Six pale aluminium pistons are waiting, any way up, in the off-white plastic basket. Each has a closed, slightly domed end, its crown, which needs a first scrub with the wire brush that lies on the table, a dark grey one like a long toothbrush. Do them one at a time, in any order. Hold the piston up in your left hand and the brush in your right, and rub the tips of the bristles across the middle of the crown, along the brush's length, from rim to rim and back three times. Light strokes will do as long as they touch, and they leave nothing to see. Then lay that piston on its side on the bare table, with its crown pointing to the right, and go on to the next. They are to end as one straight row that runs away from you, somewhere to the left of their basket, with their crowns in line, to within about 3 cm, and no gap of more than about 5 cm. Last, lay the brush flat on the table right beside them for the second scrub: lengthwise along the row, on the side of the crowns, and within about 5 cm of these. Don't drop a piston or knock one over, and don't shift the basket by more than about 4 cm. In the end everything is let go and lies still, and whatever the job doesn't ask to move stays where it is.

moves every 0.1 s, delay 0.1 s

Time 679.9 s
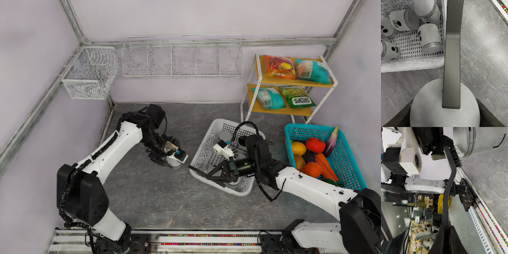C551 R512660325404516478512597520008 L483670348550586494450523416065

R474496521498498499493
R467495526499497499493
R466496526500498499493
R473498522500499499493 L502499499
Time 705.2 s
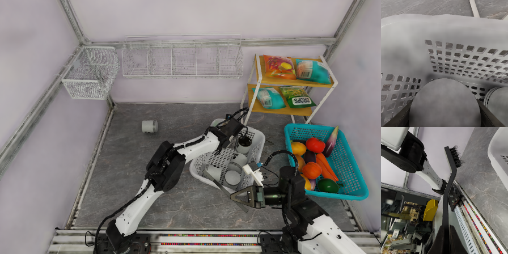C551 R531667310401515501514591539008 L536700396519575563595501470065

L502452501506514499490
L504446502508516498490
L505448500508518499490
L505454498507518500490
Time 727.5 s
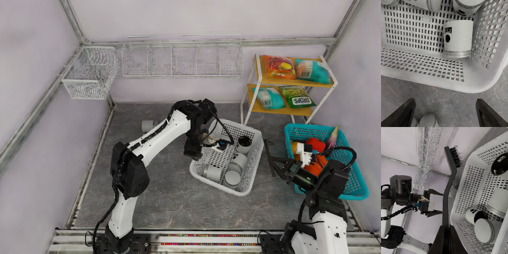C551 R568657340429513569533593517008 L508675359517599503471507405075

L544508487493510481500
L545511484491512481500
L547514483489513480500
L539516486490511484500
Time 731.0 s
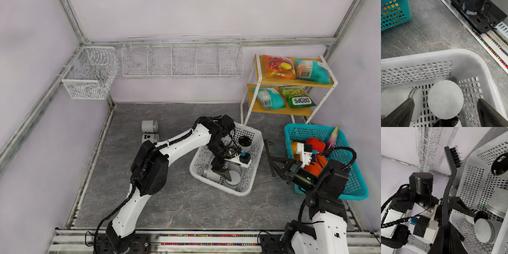C551 R568657340429513569533593517008 L542683340554574459442498419078

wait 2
L500503500
L501507500
L502515499
L504520500
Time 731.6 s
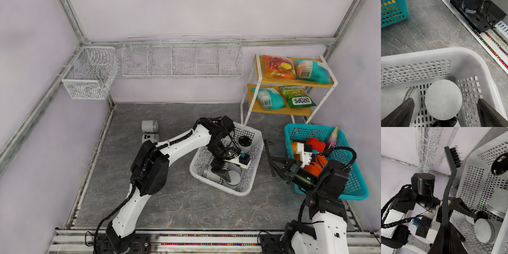C551 R568657340429513569533593517008 L542685339553574459442496419078

L504516501
L505515503
L505515504
L503517504
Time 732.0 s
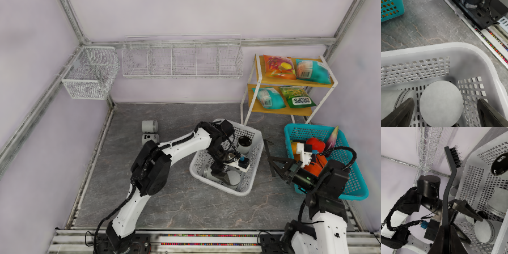C551 R568657340429513569533593517008 L542690339553574458441497419078

L503516503
L503515504
L503516503
L502516503
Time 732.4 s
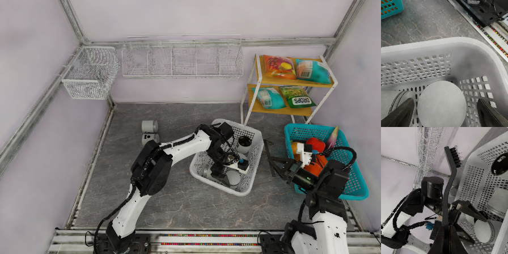C551 R568657340429513569533593517008 L542692339554573459441498419078

L502515503
L502515503
L501515503
L501513502
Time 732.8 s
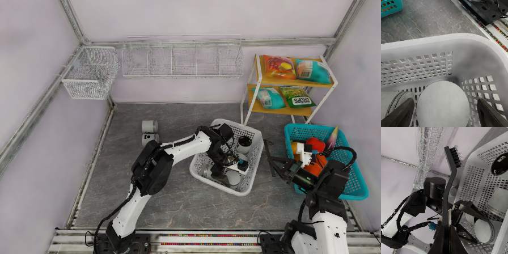C551 R568657340429513569533593517008 L543694339554573459441498419078

L501512502
L501510502
L501509502
L500509502
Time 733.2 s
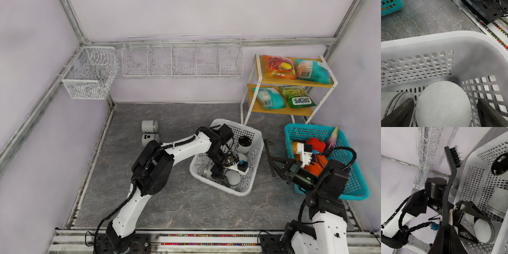C551 R568657340429513569533593517008 L543695339555573459441499419078

L500509502
L500508502
L500505501
L500502501
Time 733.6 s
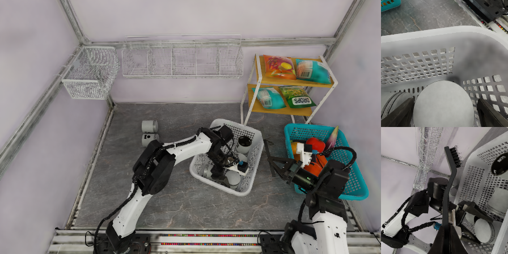C551 R568657340429513569533593517008 L543697339554573459442497419078

hold
hold
hold
L499500500500500501473
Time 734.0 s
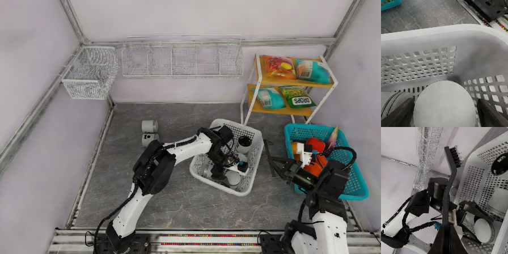C551 R568657340429513569533593517008 L543698339554574459442497419078

L500499500500501501473
L500499500500501500485
L500499500500501500486
L500499500500500500486
L500499500500500500486
L499492499501500499490
L498484499502500497490
L497469499504500495490
L496455498506500492490
L495444497507500490490
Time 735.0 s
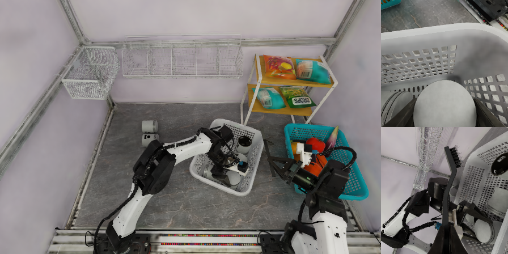C551 R568657340429513569533593517008 L542697339554574460442497418065

L497433498509500486490
L498429499509500485490
L497431499509500485490
L498446499506500487490
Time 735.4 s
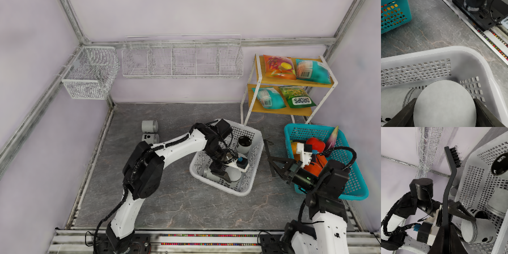C551 R568657340429513569533593517008 L541684338559573465443507418065

L498446498506500487490
L498442497506500486490
L497434496507501484490
L498439496506501485490
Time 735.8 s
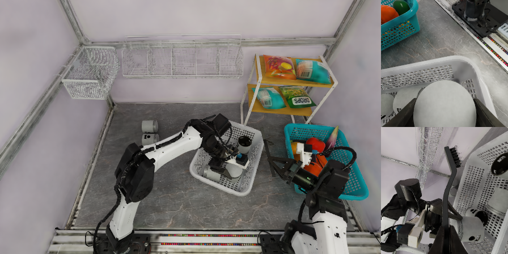C551 R568657340429513569533593517008 L540674338563571468443514419065

R496501497500498500493 L491438497508500485490
R492502493500495500493 L484437498509500485490
R492502493500495500493 L483442499509500486490
R484503486500491500493 L472452499509499488490
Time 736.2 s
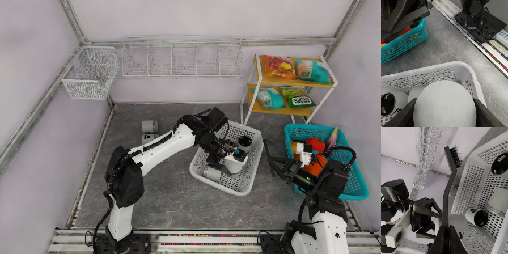C551 R567657340428513569533593517008 L538663338568568473445522419065

R478504480500487500493 L464465498509499491490
R474505476500484501493 L459475498509498494490
R473508474499483501493 L457476500511498494490
R472509473499482501493 L456476500512498495490
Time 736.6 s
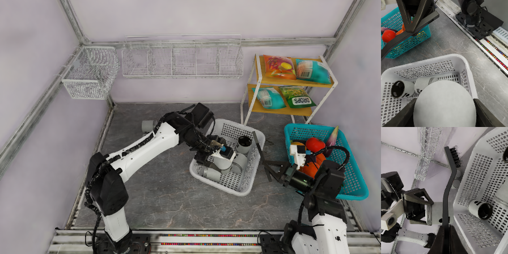C551 R561658335421513560532592521008 L526657338570568478448527419065

R471508472499481501493 L454479501513498496490
R479506479499486501493 L467482501511498496490
R479506478499486501493 L467486502511498498490
R477506476500485501493 L465490502511498499490
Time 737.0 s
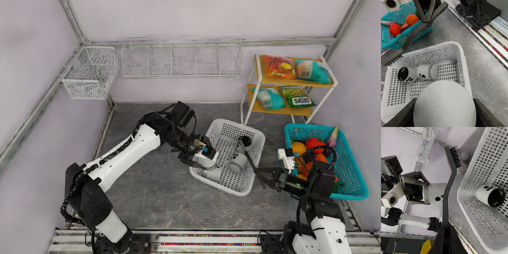C551 R553660329412514546528593526008 L513654338570570486451533419065

R473507472500483501493 L458493503511498500490
R472507472500482501493 L455499507509497504490
R473505474500483501493 L458505508507497506490
R474504477500484501493 L462511508505498508490
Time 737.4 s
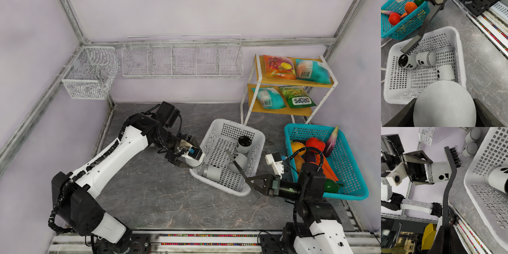C551 R544663321405513528522593530008 L501656340567574492453535419065

R474504480500485501493 L463517509502498511490
R473504482500486501493 L464520510501498512490
R475503485499488501493 L469522511499498512490
R470498495499488500493 L474520510499499510490
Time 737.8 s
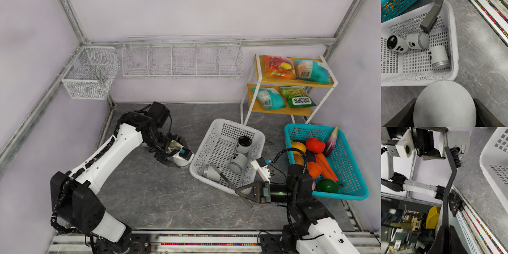C551 R535665313401513507515593534008 L490662344558581494452528417065

R465491504498488499493 L479515509500499509490
R471489509499492500493 L485507506502499505490
R471477519502496501493 L491500504502499502490
R471470525504497503493 L495497503
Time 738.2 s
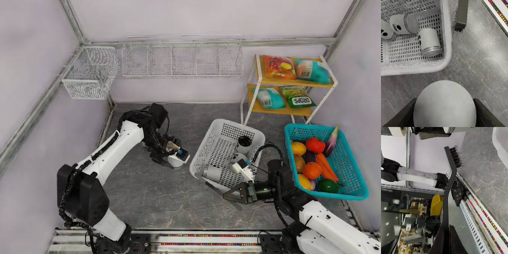C551 R525668311402517490514595527008 L485669346549587492450521416065

R466466530503495502493 L497496502
R475475523502497502493 L498496503
R479479518501497501493 L498496503503500498490
R481479514501497501493 L498496503503500498490
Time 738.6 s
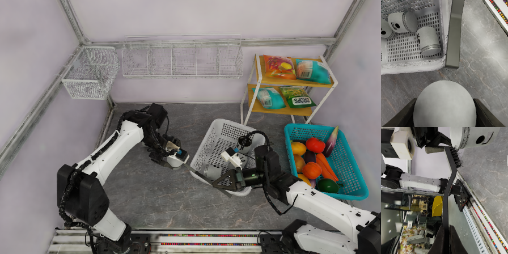C551 R516663319403518486513595527008 L484669346549587492450520416065

R478479516500496501493 L499496502
R481483514499497500493 L500496501
R486487509498497500493 L501496501
R489488507498497500493 L501496500
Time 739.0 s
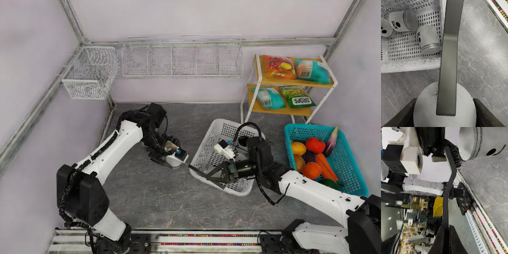C551 R511659324403518482513595527008 L483669347549587493450521416065

R490489505498497500493 L501496500
R491490504498497500493 L501497499
R491489503499497500493 L501498499
R492489503499497501493
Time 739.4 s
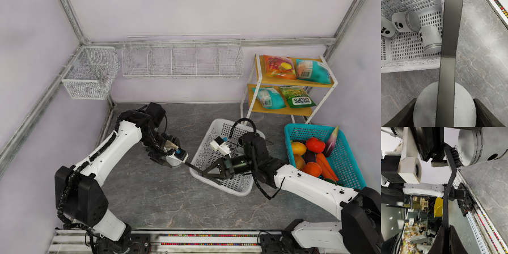C551 R508658327404519481514596526008 L483668347549587495450523417065

R492489503499497501493
R494490501499497501493
R495491499499497501493
R497491498500497501493
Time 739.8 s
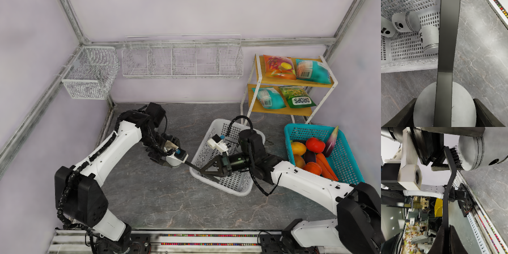C551 R506657328404519480514596525008 L483668347550587494450523417065

R498491498
R498491498
R498492498501498502493
R498493498
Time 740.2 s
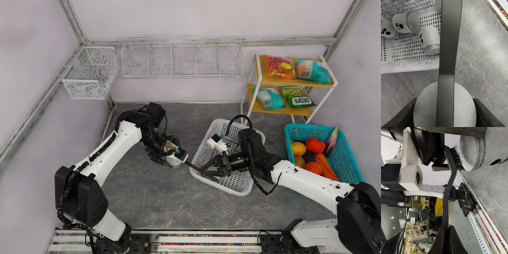C551 R506656328404519479514596524008 L484668347550586494450523417065

R499496499
R499496500
R500497501
hold
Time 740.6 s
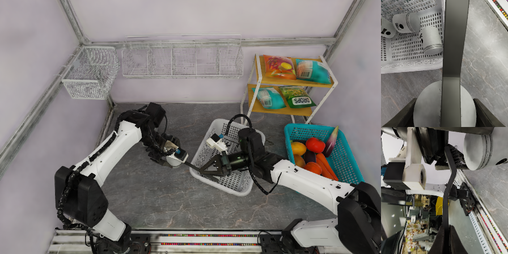C551 R505655328404518478513596525008 L484668347550586494450523417065

hold
hold
hold
hold
hold
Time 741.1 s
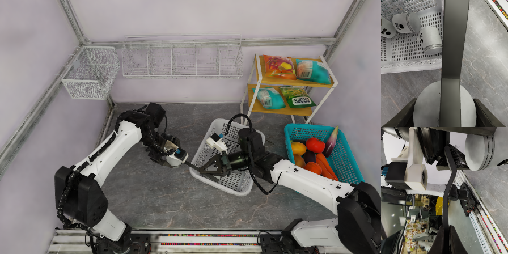C551 R505655328404518478512596526008 L484668347550586494450523417065

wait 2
R501506501498501498493
R503511503496501498493
R510518500495503497493
R517524495494504496493
R521523490495504496493
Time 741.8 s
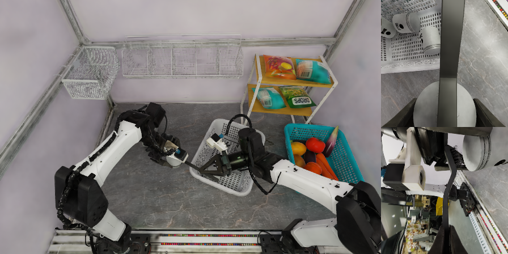C551 R506656328404518478513596524008 L484668347550586494450523417065

R521516487497504497493
R511511494496503497493
R500508500497501497493
R485503510497498498493
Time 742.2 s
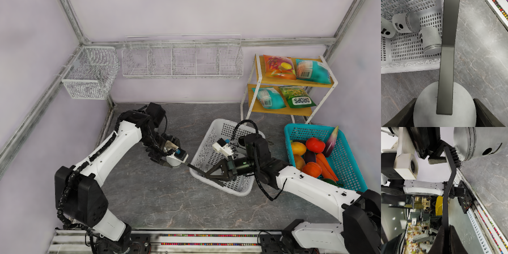C551 R511659326404518480514596522008 L484668347550586494450523417065

R474499518498497498493
R466497523499496498493 L502500499
R464497523500497498493 L503499498
R472499518500498498493 L503499498
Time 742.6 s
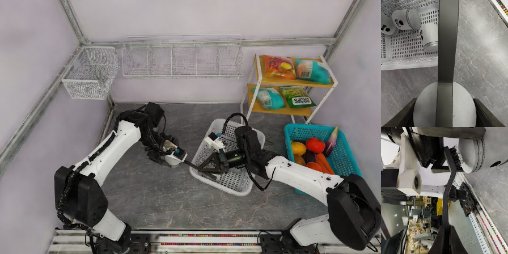C551 R503657332405518475512597523008 L482668347549587495451523416065

R479502514 L503499498
R495506504498501497493 L503499499
R505508498498503497493
R518512489498505497493
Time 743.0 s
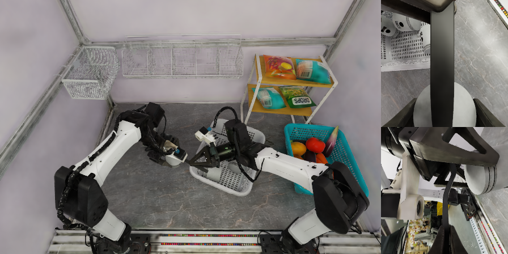C551 R497655335405517473511597524008 L483668347550587495451523416065

R530515482497506496493
R538518475496507496493
R542521473495507496493 L492501504500497502490
R538524475494505496493 L483504508499494505490
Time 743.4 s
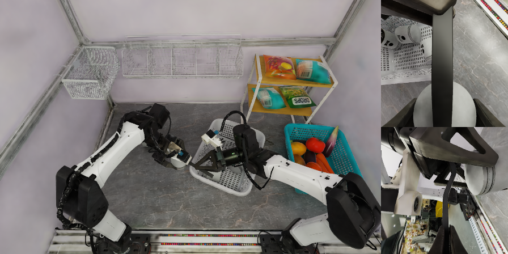C551 R503655331404517479511596526008 L489666344554584491446526420065

R533526478492503495493 L478506509499492508490
R511516492494501496493 L488505504500496506490
R499510499496499496493 L495503501500498504490
R485503508498497497493 L498501501
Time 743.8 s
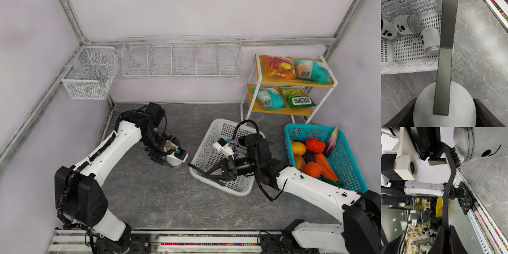C551 R511659326403518482514597522008 L484667347551586494450524417065

R474498516499495498493
R467496521500495498493
R466497520500495499493 L502498500
R473500515500497499493 L503498500
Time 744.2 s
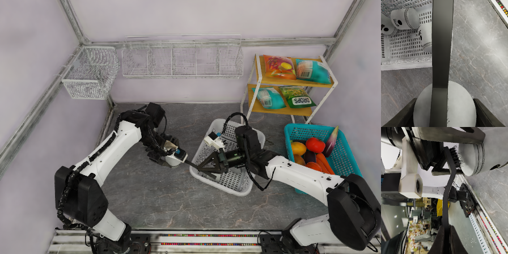C551 R502656332405518476513597522008 L482668347548587495451522416065

R480501511500498498493 L503498500
R494504503 L504498499
R504506498499502497493 L503498499
R519511488499504497493 L503498500
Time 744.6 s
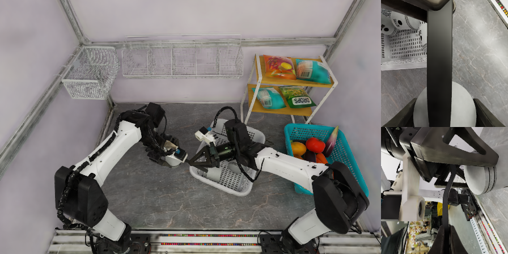C551 R497655336405518473511597523008 L482668347549587495451522416065

R531514481498506497493 L502499500
R539517475498507497493
R540517478498508497493
R531515483499507497493
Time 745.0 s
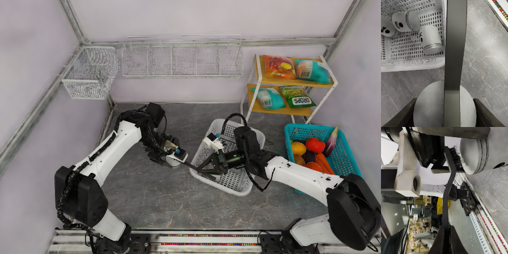C551 R505657329405518476512597522008 L483668347550586494451522416065

R524514486499506497493
R509511495499503497493
R499509503498502497493
R484505513499500497493
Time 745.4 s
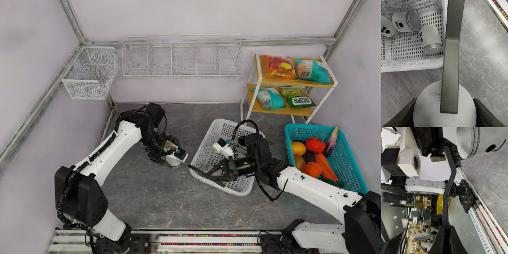C551 R511658325404518479513597522008 L483668347550586494451523416065

R473499520499498498493
R466494525501497499493
R464495525501497499493
R472497519
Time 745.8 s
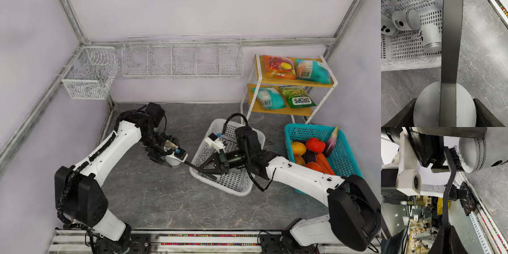C551 R503657331405518475512597522008 L483668347549587495451523416065

R478499514501499498493
R494504504500501498493
R504506498499502498493
R519510489499504497493
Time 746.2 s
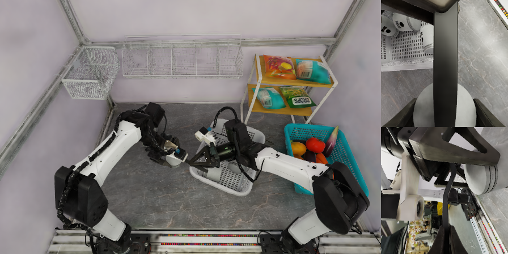C551 R497655335405517473511597523008 L483668347550587495451523416065

R531513481499506497493
R538515476498507497493
R540517477498509497493
R532515483499508497493
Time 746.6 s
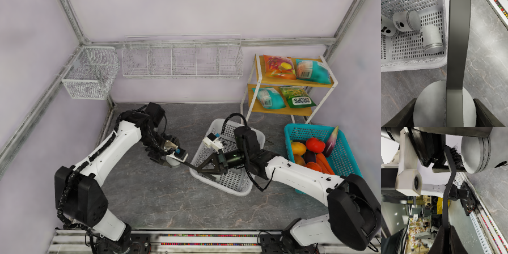C551 R505657329405518476512597522008 L483668347550586495451523416065

R524514487499506497493
R515507491501504499493
R512504491502503499493
R515503487503504500493
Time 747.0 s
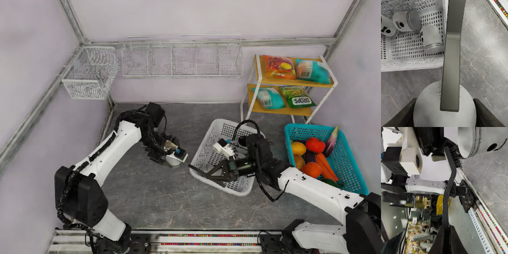C551 R511657324404517480512597523008 L483668347550586495451523416065

R517502486504504501493
R517506487503505500493
R514510491502505499493
R513513494500505498493
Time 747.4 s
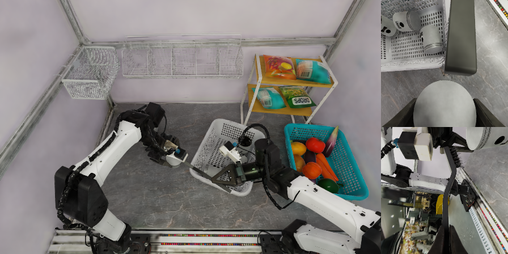C551 R516655319403515482509596528008 L483668347550586495451523416065

R512516495499505498493
R511516496499505498493
R509515496499504498493
R509513497500504498493
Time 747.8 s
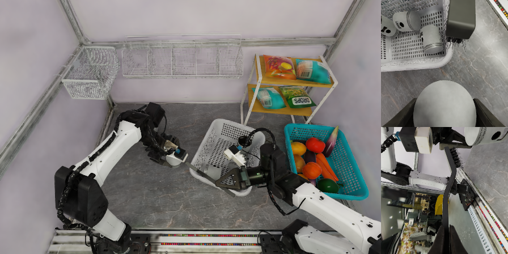C551 R518656317402514484509595529008 L483668347550586495451523416065

R509512497500504498493
R508512498500504498493
R506513498499503498493
R504513500498503497493
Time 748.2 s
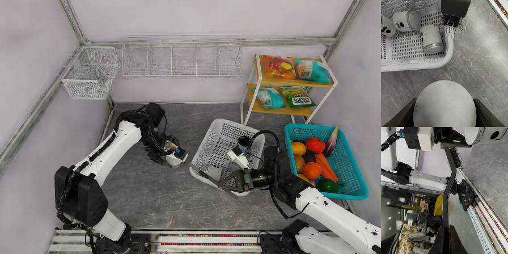C551 R520657316402514486509595530008 L483668347550586495451523416065

R503513500498503497493
R503512500498503497493
R503512501498503497493
R502510501499502498493
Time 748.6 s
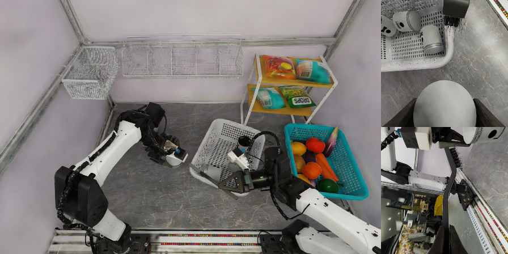C551 R521658315402514487510595529008 L483668347550586495451523416065

R501507501
R500504501
hold
hold
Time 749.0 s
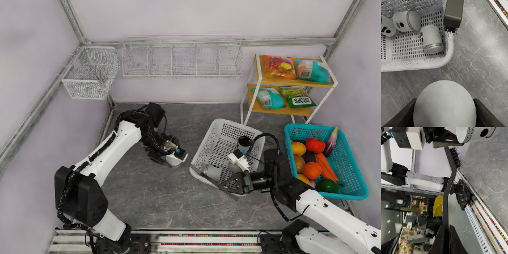C551 R521660315402516488512595528008 L483668347550586495451523416065

hold
hold
R507502497 L497502502500499503490
R514504493 L495504503500498505490
R524502490502500499493 L487509508500494512490
